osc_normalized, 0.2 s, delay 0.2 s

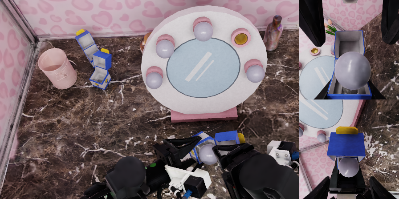R 198 -50 219, 58 52 -63, -56 -31 -77, 66. L 240 -1 177, 59 -80 -15, -57 -28 -77, 46. Camera 4 1 856, 47 15 -87, 7 -99 -13

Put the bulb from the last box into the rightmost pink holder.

[0.056, 0.046, -0.056, 0.005, -0.032, -0.025, -0.45, 0.000, 0.000, 0.000, 0.000, 0.000, 0.000, 0.05]
